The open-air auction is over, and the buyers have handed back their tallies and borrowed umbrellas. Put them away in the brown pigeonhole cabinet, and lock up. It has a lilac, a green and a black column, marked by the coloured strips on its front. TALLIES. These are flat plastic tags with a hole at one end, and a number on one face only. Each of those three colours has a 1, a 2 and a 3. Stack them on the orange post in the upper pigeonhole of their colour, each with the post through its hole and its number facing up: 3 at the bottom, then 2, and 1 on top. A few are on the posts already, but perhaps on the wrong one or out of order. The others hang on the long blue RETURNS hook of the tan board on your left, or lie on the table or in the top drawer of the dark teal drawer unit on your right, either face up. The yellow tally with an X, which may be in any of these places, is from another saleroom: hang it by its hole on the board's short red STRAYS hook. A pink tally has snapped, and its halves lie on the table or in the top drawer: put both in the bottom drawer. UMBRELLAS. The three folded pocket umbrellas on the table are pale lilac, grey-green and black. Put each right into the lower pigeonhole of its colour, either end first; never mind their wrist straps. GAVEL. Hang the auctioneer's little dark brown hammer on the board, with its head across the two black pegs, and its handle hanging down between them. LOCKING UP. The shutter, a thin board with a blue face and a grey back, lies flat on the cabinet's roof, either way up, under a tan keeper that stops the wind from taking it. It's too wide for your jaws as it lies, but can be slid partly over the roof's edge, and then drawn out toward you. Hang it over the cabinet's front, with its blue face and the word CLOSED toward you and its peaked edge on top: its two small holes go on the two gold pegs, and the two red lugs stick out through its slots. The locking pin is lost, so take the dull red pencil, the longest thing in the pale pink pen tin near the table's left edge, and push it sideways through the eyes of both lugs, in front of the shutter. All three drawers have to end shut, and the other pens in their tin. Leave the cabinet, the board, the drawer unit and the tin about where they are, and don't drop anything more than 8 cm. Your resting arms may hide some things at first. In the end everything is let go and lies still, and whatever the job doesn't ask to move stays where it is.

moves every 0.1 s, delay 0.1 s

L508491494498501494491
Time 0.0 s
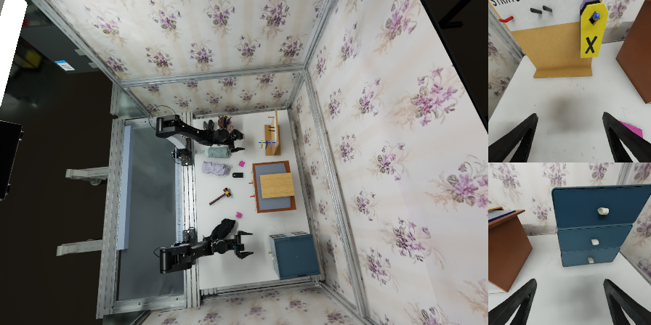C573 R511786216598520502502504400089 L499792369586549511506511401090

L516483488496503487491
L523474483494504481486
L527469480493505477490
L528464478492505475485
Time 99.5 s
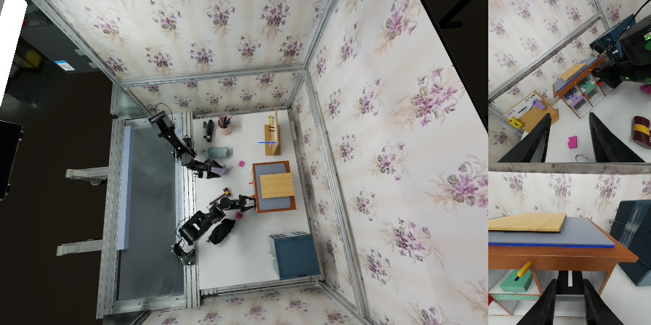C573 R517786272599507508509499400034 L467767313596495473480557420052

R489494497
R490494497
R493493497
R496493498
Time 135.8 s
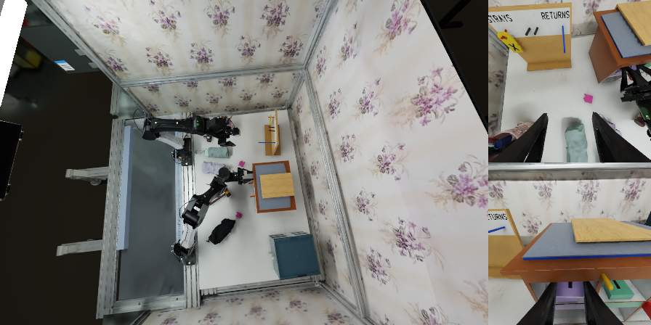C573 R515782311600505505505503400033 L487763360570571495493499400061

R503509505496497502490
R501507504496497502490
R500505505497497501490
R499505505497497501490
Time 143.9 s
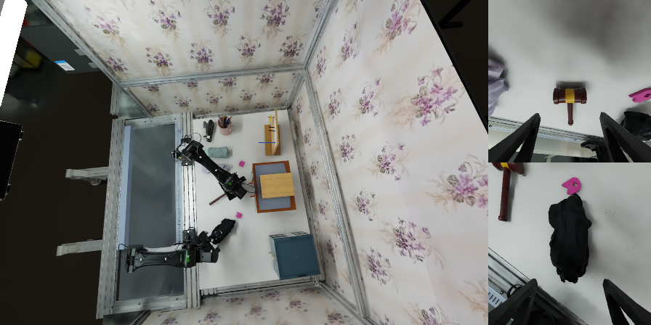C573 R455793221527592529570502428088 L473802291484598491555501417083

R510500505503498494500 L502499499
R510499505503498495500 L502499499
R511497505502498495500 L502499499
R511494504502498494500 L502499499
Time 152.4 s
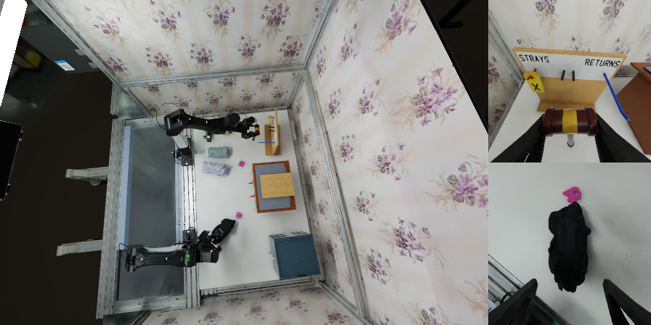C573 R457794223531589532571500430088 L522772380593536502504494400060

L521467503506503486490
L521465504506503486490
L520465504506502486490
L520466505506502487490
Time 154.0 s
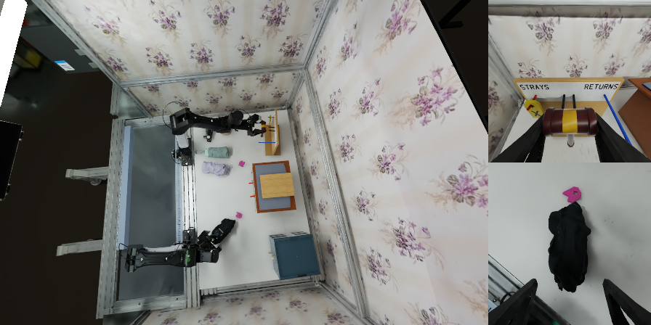C573 R457794223531589532571500430088 L530763382597523500500499400060

hold
L499502500
L499502500
L499502500
L499502500
L499502500
L499502500
L499502500
L499502501
L499502501
L499502501
L499502500
L499502500
L499502500
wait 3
L508504501
L517506503
L521506503
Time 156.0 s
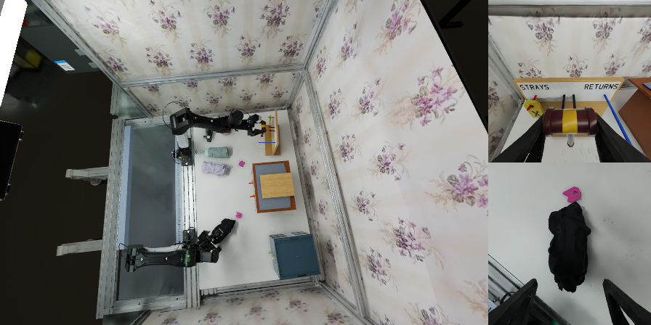C573 R457794223531589532571500430088 L531764382597524500500499400060

L522501503500501499490
L519494501
L519492500501501497490
L518494499501501497490
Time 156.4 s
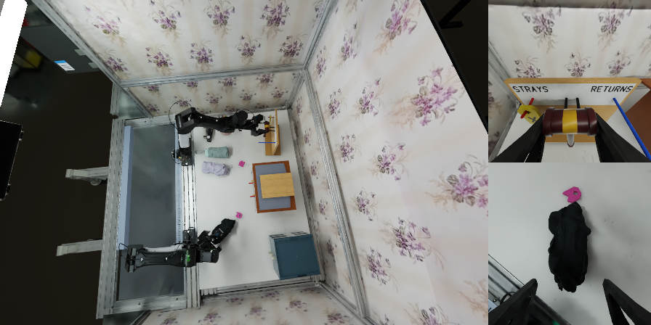C573 R457794223531589532571500430088 L537766384597524501501499400060

L517498498
L513498499
L512497500
L511499500500501498490
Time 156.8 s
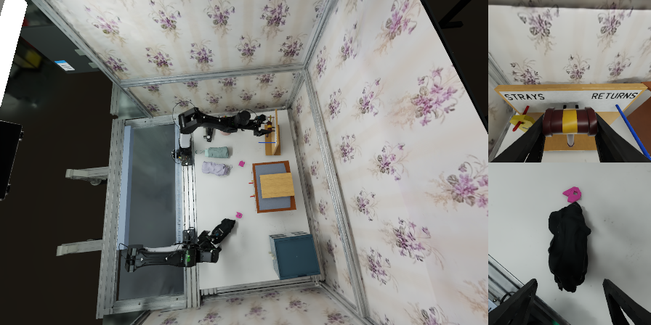C573 R457794223531589532571500430088 L540767383597524499499499400060

L511499500
L512501500
L512502500
L511502500
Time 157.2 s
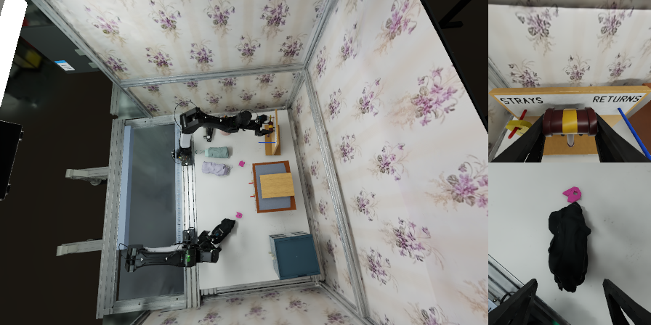C573 R457794223531589532571500430088 L542767383597523498499499400060

L508501500
L506501500
L505501500
L505501500
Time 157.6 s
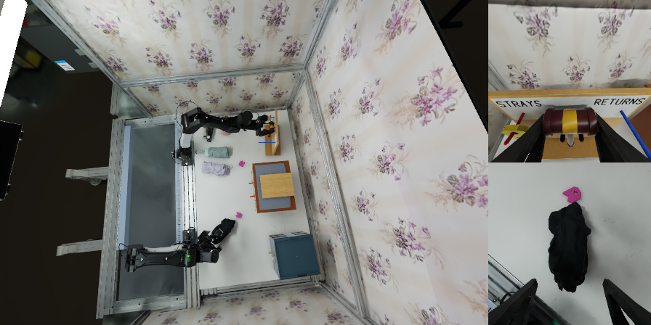C573 R457794223531589532571500430088 L543768383597523498498499400060

L504500500
L503500500
hold
hold
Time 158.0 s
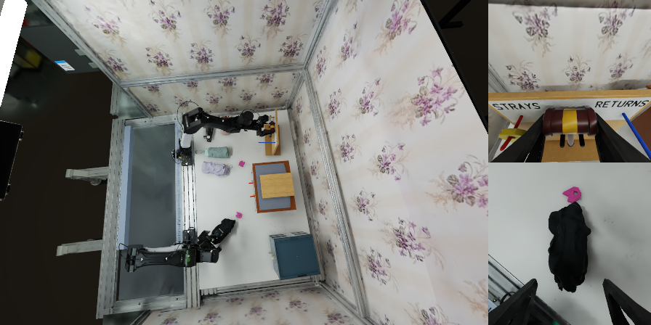C573 R457794223531589532571500430088 L545768383597522498498499400060

hold
hold
R502512503500499500500 L500500500500500501523
R504524506500497500500 L500500500500500501523
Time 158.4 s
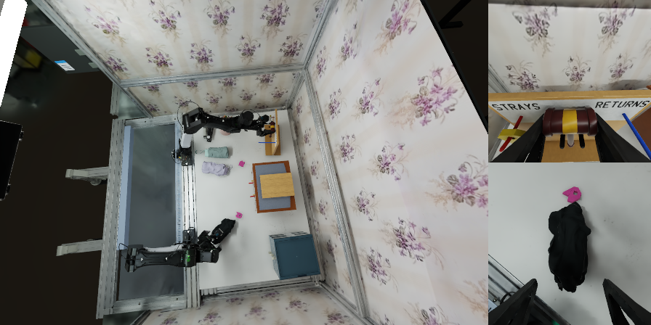C573 R458793223532589532571499430088 L545768383597522498498499400066

R505535507 L500500500500500501516
R505540508500497501500
R507537506 L485498499
R509534504 L471493499500499501500
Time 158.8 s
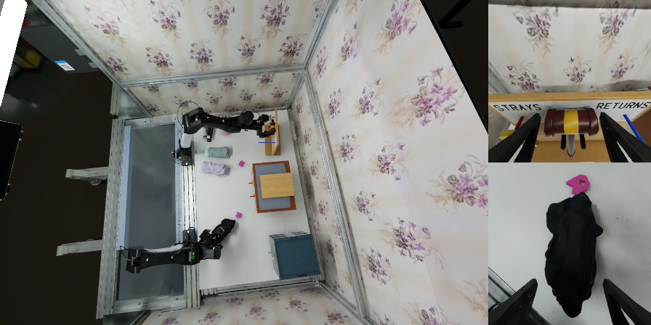C573 R458805225528590533574502433088 L545768383597523499499499400082

R508523502499501497500 L461490489500499502500
R507512501499501496500 L458481480501499501500
R506504501499501496500 L469477482
R502505500 L474483473501501501500
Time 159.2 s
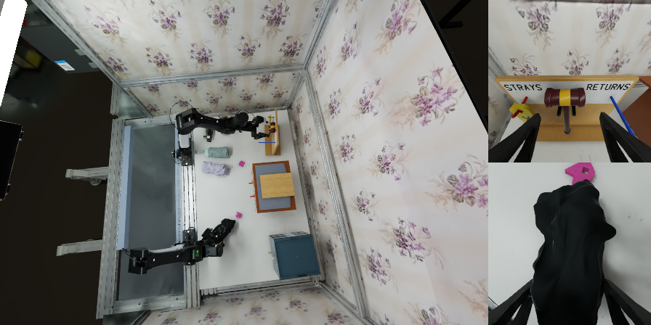C573 R460809225529590533574501433088 L535767380597526500500499400082

R498506499 L475493469500501504500
R496507499 L471499463500500507500
R496506499 L476499474500499505500
R498503500 L474498477500499505500
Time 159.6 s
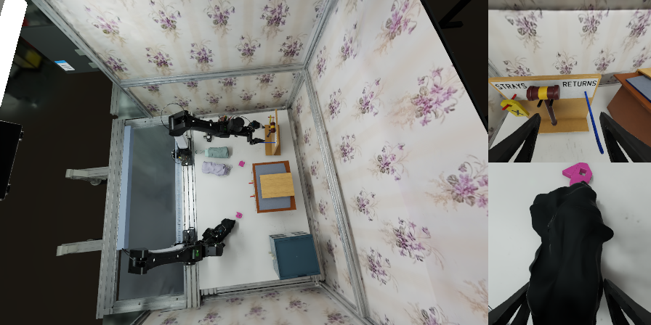C573 R460810225530590533574500433088 L528763366596529496496501400082

L471501478499498506500
L465504473499499508500
L472501478499499506500
L470503481500499506500
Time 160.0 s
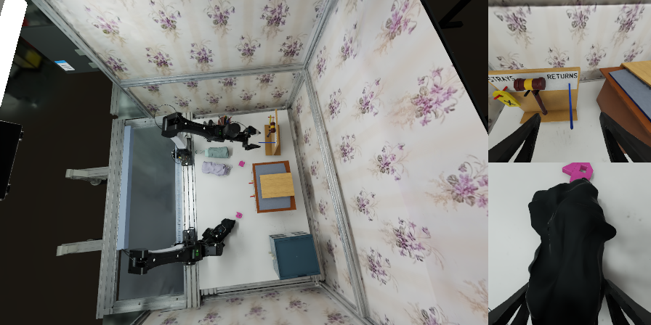C573 R460811225530590532574499432088 L521763358594534495495501400082

L466508483500498508500
L458511479500499510500
L467507484500499507500
L466508488500499508500
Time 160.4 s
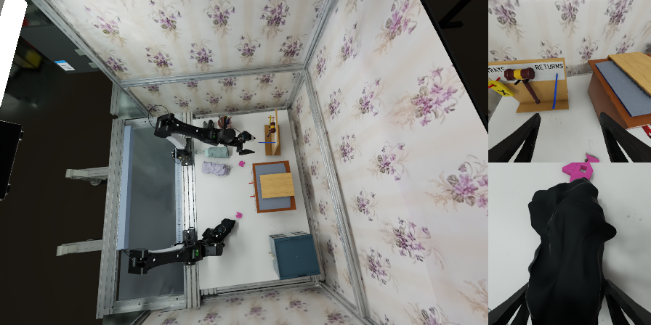C573 R460811225530590532574499432088 L512763350592539494493501400082

L463513489500498509500
L455517484500499511500
L464513488500499508500
L464513491500499509500
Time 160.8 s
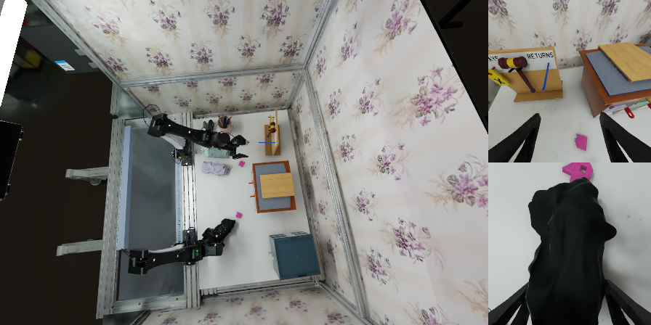C573 R460811225530590532574499432088 L504765345589545494492501400082

L462517491500498510500
L454519486501499511500
L463515491501499509500
L463516493501498509505
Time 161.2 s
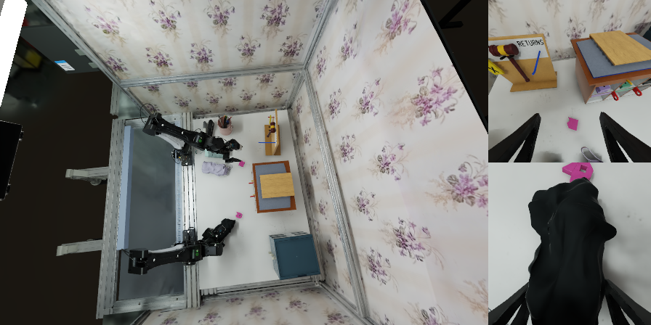C573 R460811225530590532574499432088 L493767338585552492489501401082

L461518492501498510505
L454520488501499512500
L464516493501498509500
L464517496501497510500
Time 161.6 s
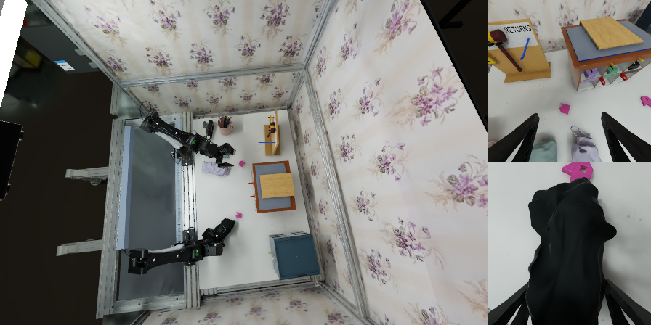C573 R460811225530590532574499432088 L484769333581557490487501401086

L462520495502497511500
L455520490502498511500
L464516497501497509500
L464517501501496509500
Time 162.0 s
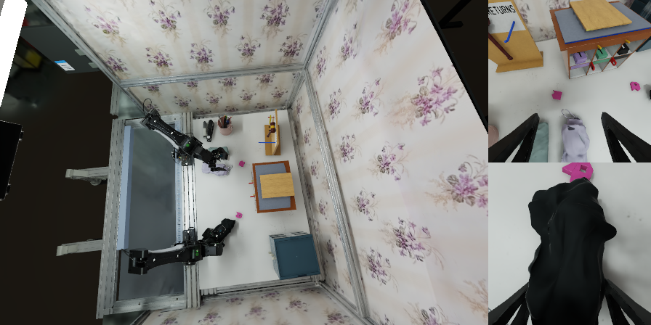C573 R460811225530590532574499432088 L472772326575565488484500401086

L461518502502495510500
L454520498502497510500
L465516503502496508500
L466518512502495508500
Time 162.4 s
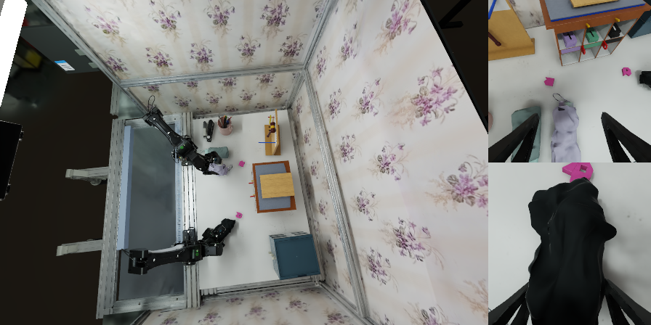C573 R460811225530590532574499432088 L461775321569571486482499402086

L463521516503495509500
L455525516503497510500
L466521516504497508500
L469524523504496508500
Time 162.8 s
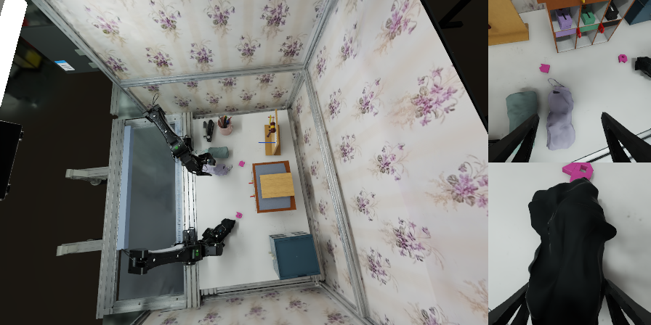C573 R460811225530590532574499432088 L452778322564575486481497402086

L470524525504496507500
L468525526504497507500
L471522524504497506500
L480518522505496505500
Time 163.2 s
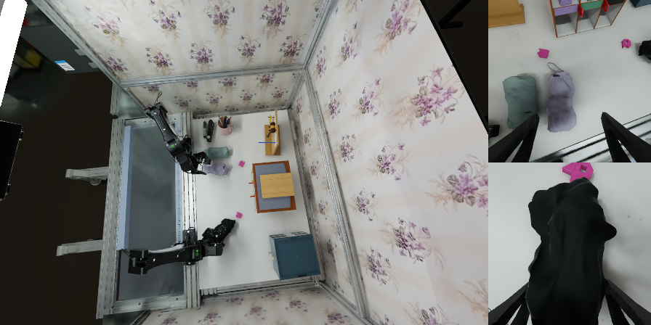C573 R460811225530590532574499432088 L442784325559579485481496402086

L487520520505496504500
L494520517505496502500
L496521515504497501500
L497518512503498501500
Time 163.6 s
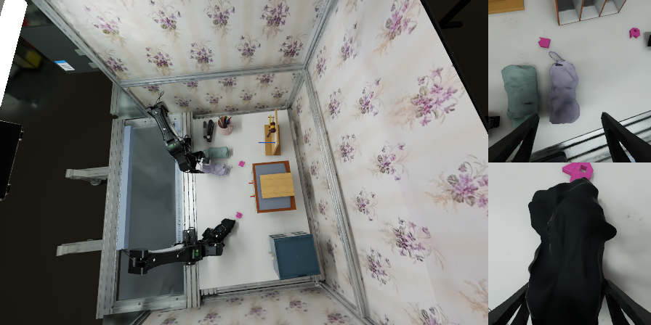C573 R460811225530590532574499432088 L439787328557582488483498402086

L499515510
L500514508
L499514508
L499514508
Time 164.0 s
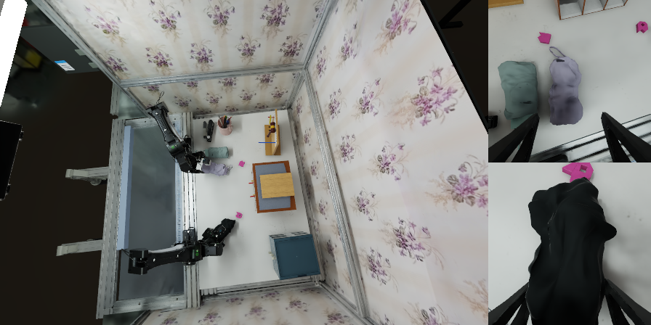C573 R460811225530590532574499432088 L439791328556582489483498401086

L499511508
L499508507
L499506507
L498506508
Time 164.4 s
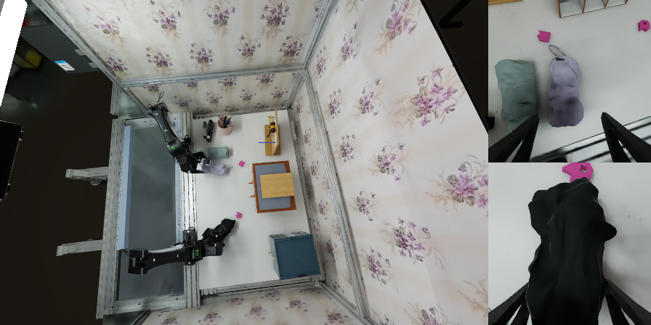C573 R460811225530590532574499432088 L439792328556582489483498401086

L498506508
L498507508
L498506507
L499504506
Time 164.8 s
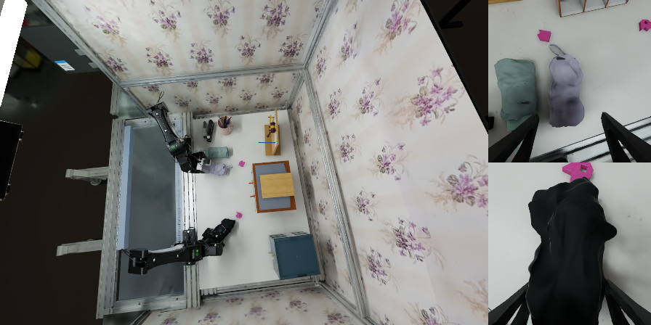C573 R460811225530590532574500432088 L439793329556582489483498401086

L500502504
L500501503
L499501502
L500500502
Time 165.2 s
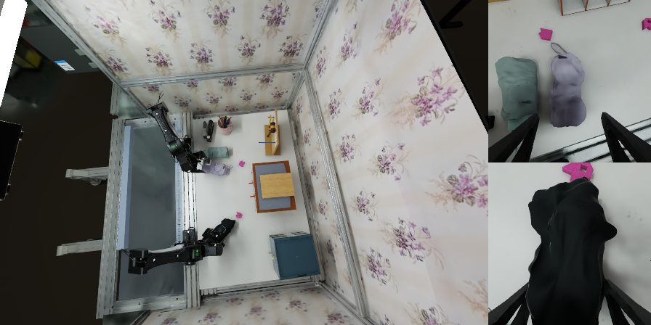C573 R460811225530590532574500432088 L439794330556582489484498401086

hold
R500500500500500500460
R500500500500500500460
R500500500500500500460
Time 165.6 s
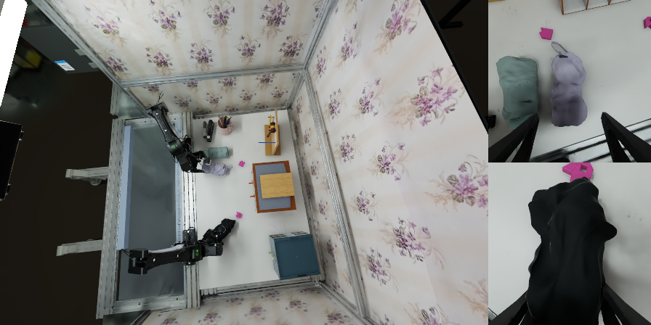C573 R460811225530590532574500432061 L439794330556582490484499401086

R500500500500500500477
R500500500500500500481
R501500500500500500482
R500500500500500500482
R502482503500502500490
R503464507500504500490
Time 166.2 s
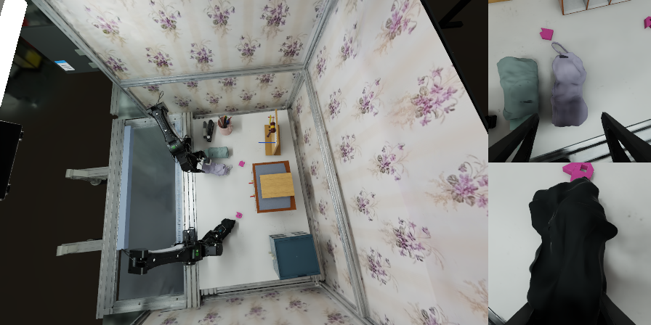C573 R459811226530590532574500432049 L439794330556582490484499401086

R508466520501511500490
R517473531501518498490
R516487528502520499490
R524491528501527497490
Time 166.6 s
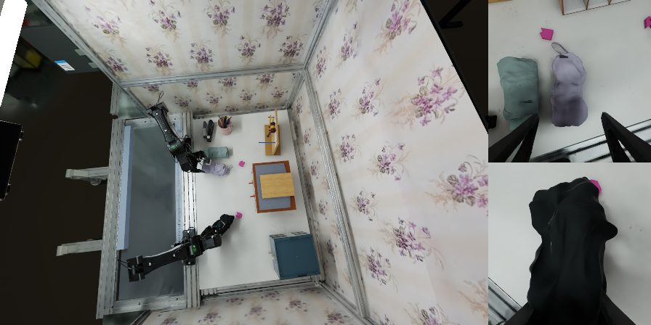C573 R457805233526591531573502432049 L439794330556582490484499401086

R536486531502532493490
R539482532503527489490
R541480536505529488490
R540482538506531488490
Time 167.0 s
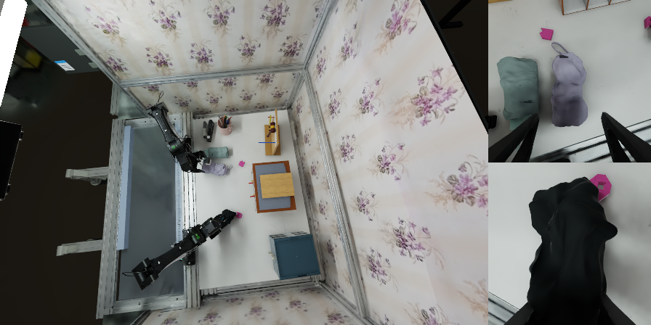C573 R459807242527594520557501418049 L439794330556582490484499401086

R537482536505527489490
R537482540507527489490
R537483541506529489490
R534483537506525489490
